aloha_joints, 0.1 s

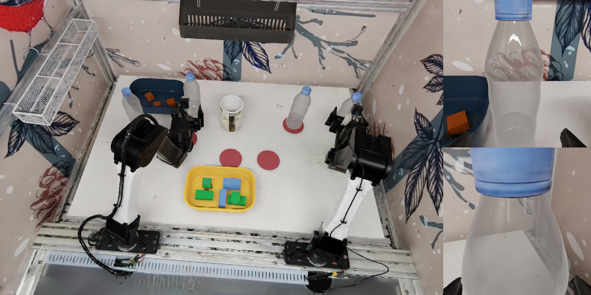R joints -16 124 51 71 0 0, 520 -456 115, 96 -28 -5, -28 -96 0, 90. L joints -23 123 49 72 -23 0, 504 161 113, 100 -1 -6, -1 -100 0, 71. Camera -192 -7 946, 53 3 -85, 7 -100 1
[-0.404, 2.155, 0.859, 1.261, -0.397, -0.008, 0.79, -0.275, 2.167, 0.891, 1.236, -0.002, 0.006, 0.99]

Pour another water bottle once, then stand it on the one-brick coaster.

[-0.404, 2.155, 0.859, 1.261, -0.397, -0.008, 0.80, -0.273, 2.192, 0.930, 1.213, -0.001, 0.004, 1.00]
